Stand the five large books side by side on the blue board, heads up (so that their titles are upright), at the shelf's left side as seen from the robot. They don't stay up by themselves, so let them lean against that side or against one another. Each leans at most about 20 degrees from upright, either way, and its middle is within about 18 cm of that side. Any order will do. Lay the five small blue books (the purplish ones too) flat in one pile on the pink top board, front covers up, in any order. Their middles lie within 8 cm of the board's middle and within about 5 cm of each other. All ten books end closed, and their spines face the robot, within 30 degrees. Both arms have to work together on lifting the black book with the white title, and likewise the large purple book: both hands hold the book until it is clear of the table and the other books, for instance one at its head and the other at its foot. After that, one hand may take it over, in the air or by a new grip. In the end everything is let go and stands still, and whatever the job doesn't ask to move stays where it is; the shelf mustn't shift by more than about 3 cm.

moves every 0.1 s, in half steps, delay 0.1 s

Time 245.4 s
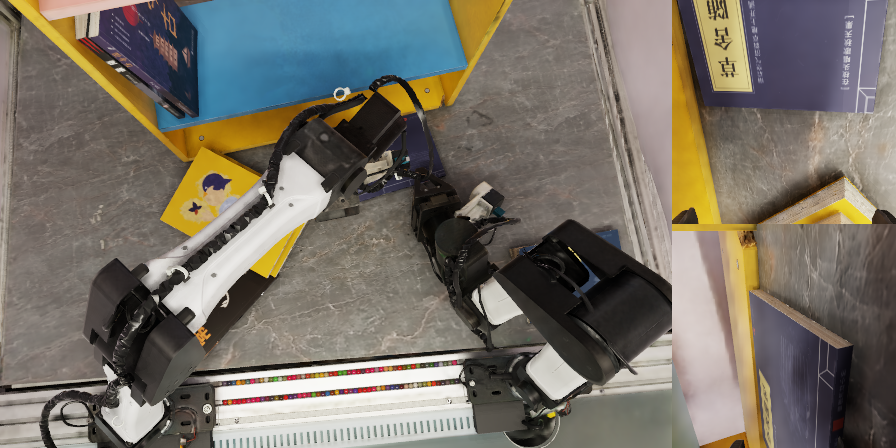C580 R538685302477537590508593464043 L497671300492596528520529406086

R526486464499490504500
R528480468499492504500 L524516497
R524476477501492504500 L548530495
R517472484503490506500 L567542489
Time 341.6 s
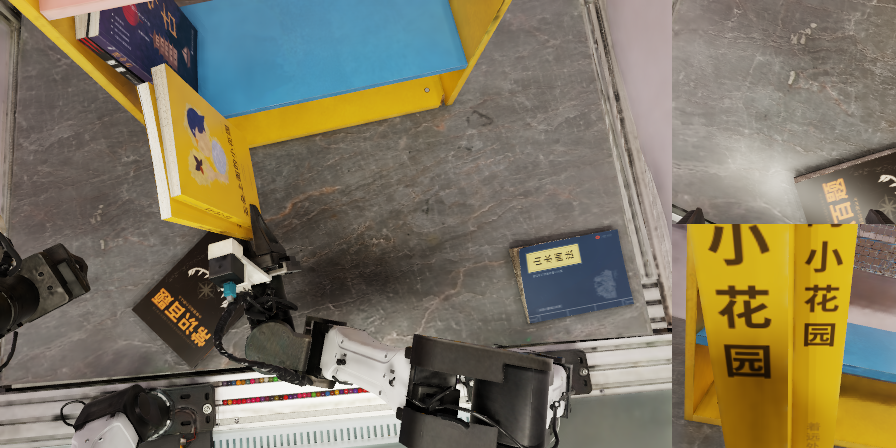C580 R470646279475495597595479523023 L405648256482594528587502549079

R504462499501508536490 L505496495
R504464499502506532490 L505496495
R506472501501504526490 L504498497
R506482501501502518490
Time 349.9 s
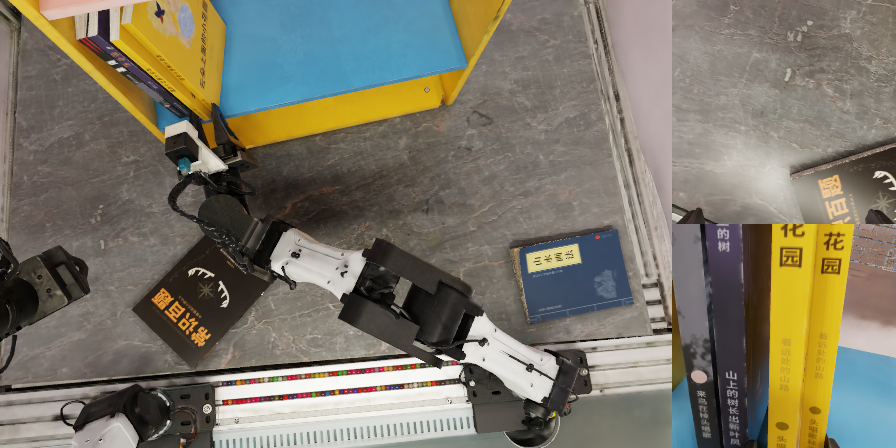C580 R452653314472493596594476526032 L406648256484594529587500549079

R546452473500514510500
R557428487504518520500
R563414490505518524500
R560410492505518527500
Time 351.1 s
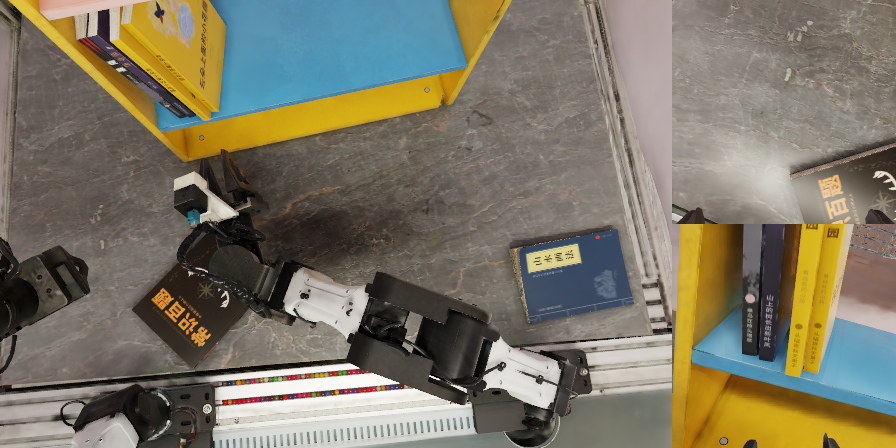C580 R456654301471496596593474527032 L406648256484594529587500549079

R539428513505514526500
R537430513505514526500
R537432513505514524500
R537434513503514524500
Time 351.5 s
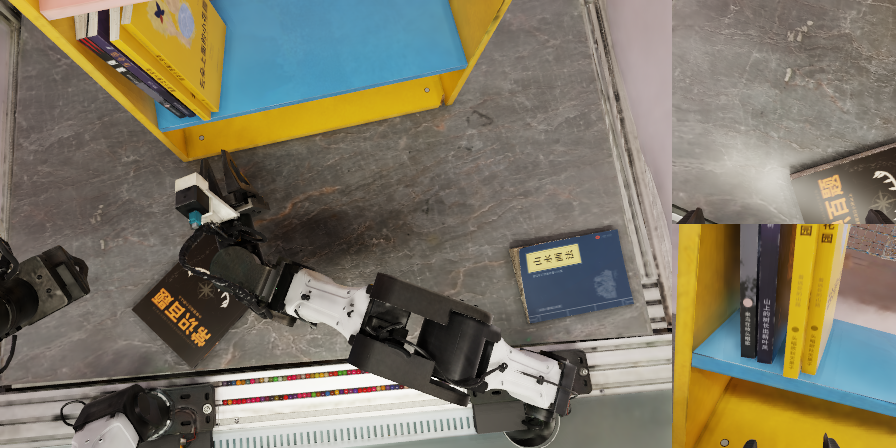C580 R457653301472495596593475526032 L406648256484594529587500549079

R533438514502512522500
R525454513503510516500
R516478509502506508500
R507504507
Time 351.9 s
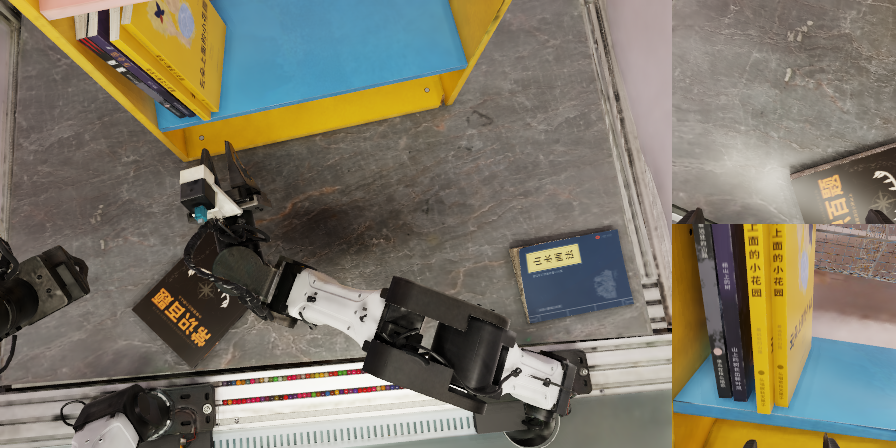C580 R460644301477491597596485522032 L406648256484594529587500549079

R503512506
R499512504
R496512501
R496510499
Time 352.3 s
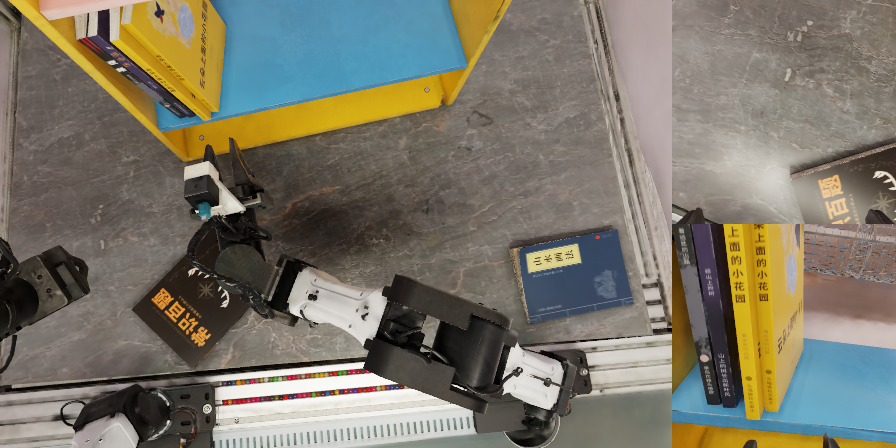C580 R461644302479491597597486520032 L406648256484594529587500549079

R496510499
R496510499
R496510499
R496510499
R496510499
R496508499
R498506498
R498506500
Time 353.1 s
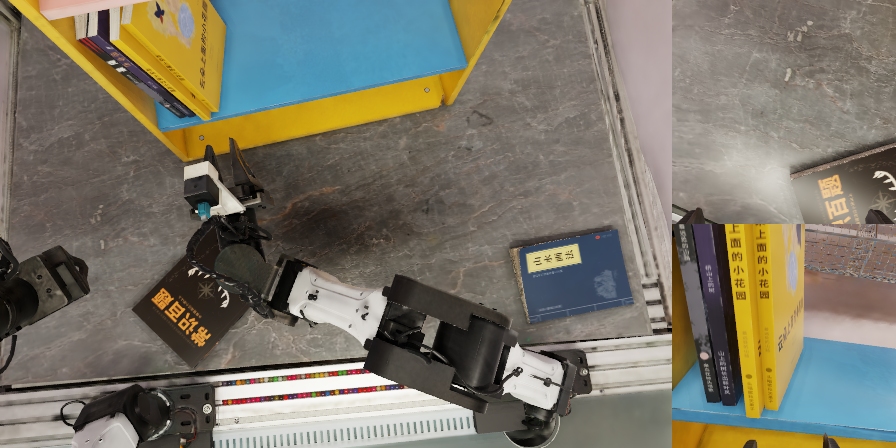C580 R461644302479491597597485520032 L406648256484594529587500549079

R498506500
R509512496499496482500
R523518491499494465500
R536520487499492451500 L521512494498494498500
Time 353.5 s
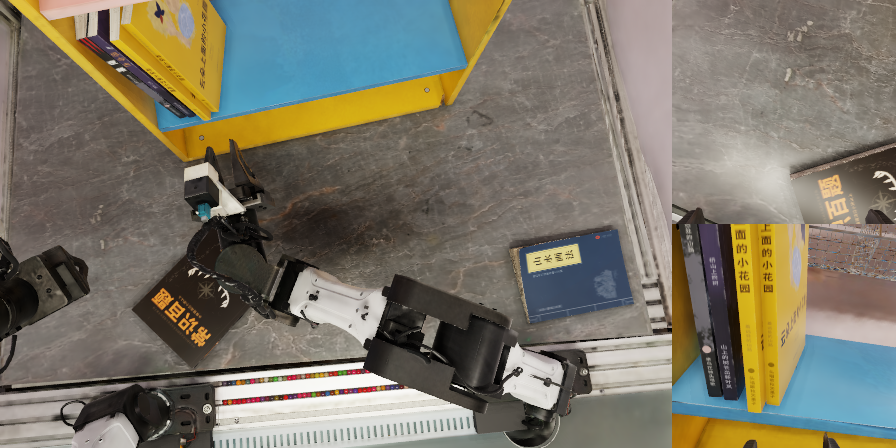C580 R462647302477493597596480521032 L406648256484594529587500549079

R542494488503492451500 L542524488493490495500
R547474489506492456500 L561536480491486494500
R548474487506492456500 L566546471488480492500
R552488484505492452506 L562550463489476494500
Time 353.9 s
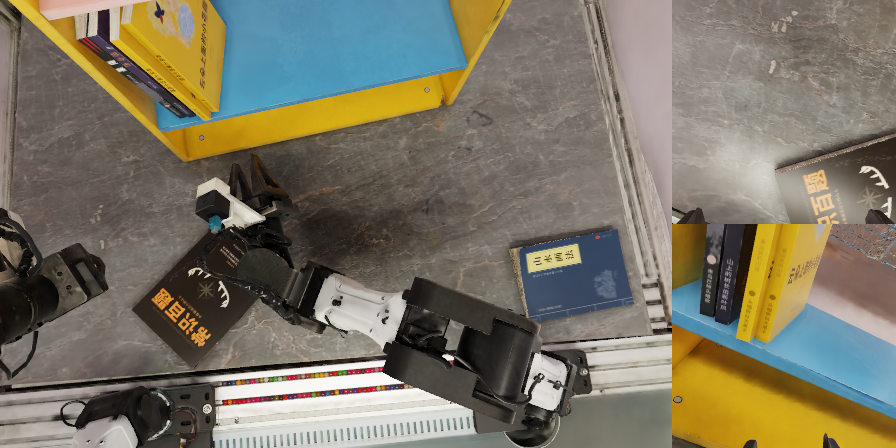C580 R469654299472502596585454526032 L412650256485595528587499550079

R554496483505492450506 L560550462487474494500
R560500482504490448507 L557550460487474496500
R562500482505490450500 L556548461487474496500
R566502481505490450500 L555550459487474498500
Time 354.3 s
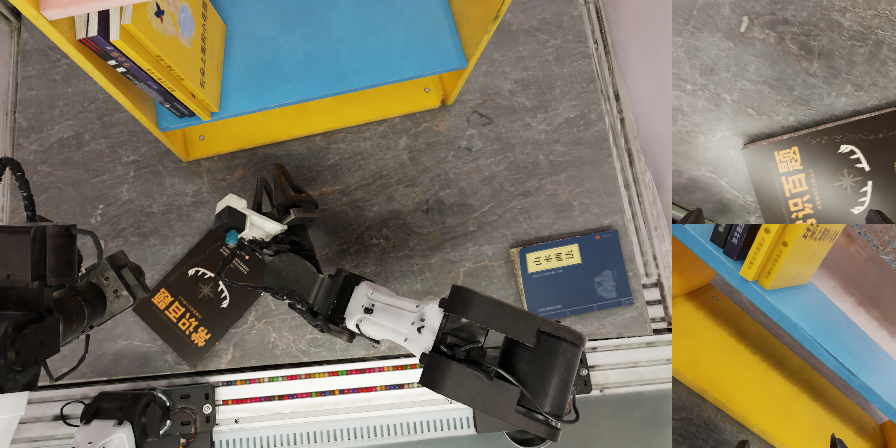C580 R478658296468511594567433531039 L423656253487596523584498555079

R567504479505490450500 L553550459488474500500
R571508478505490450505 L553552459488474500500
R573510478505492450505 L552552461490474502500
R575514477505492450500 L552550461492474502500
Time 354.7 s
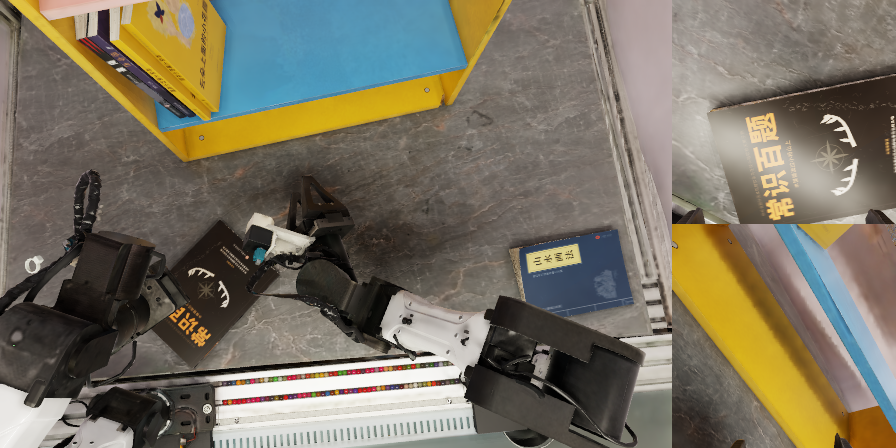C580 R490662292467521592544417535044 L434662249487597519580499559079

R575516477505490450500 L552550463493474503500
R554506485503494465500 L531538470494476503500
R551506488504494469500 L531540470495478505500
R552506486504494469500 L536542466495478505500
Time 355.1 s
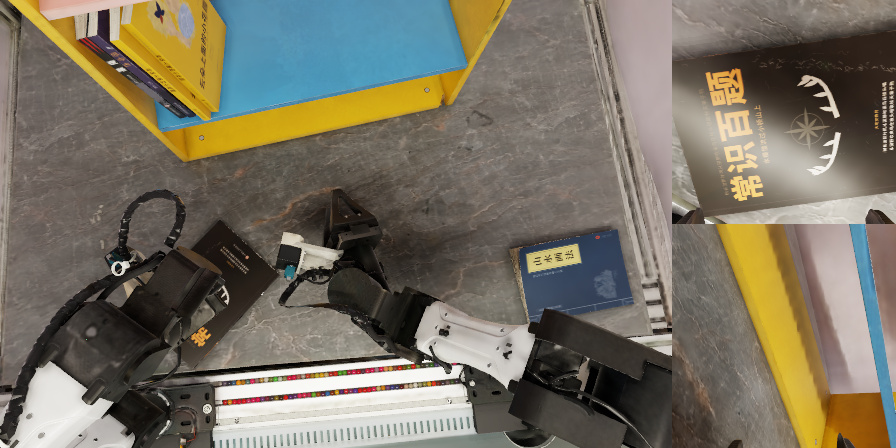C580 R501667288468529590520409537045 L445667247488598517576498565079

R564514482503494465500 L547548460493482507500
R564514482503494465500 L545550461493480507500
R558512485502494469500 L539546462497478507500
R558514485502494469500 L534544465497480507500
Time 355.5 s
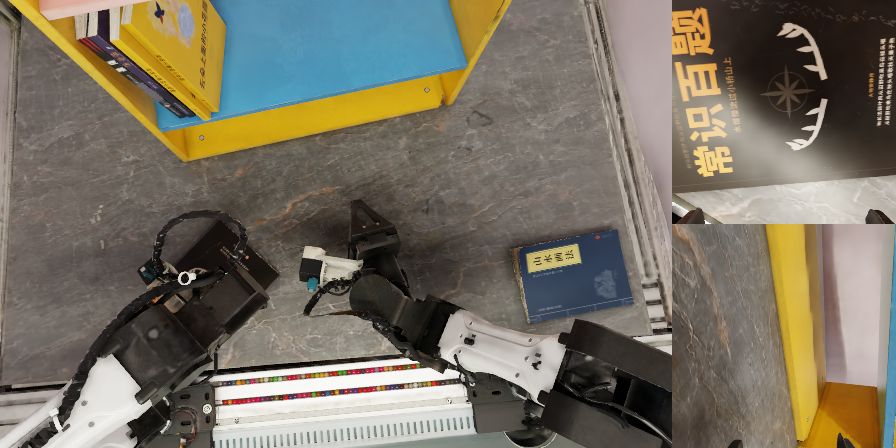C580 R511672284471536589500407538045 L456674243488598515573499569079

R539504492502496479500 L530542464499480506500
R520496498504498489500 L522538467497482507500
R505490503 L509530472498486509500
R503488504 L492534479498488509500
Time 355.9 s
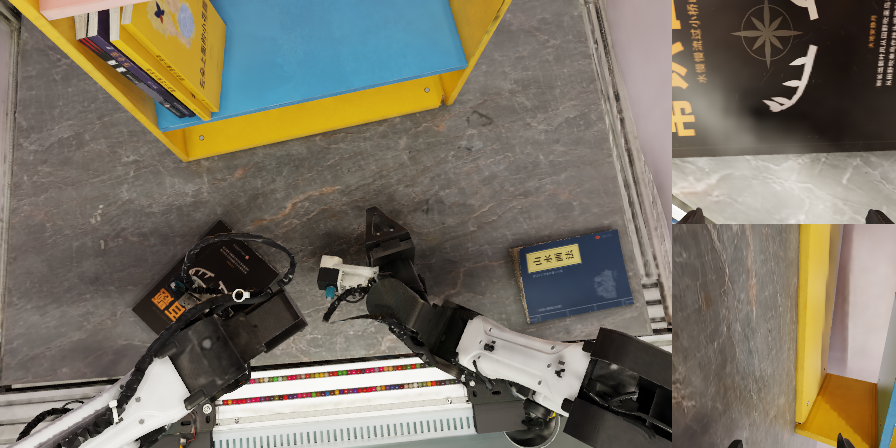C580 R516674282472539588490408538045 L464678240488598515569497572079

R503488504 L482534483498492509500
R503488504 L476538482496496511500
R501488504 L474536481494498513500
R501488504 L474528483494500513500
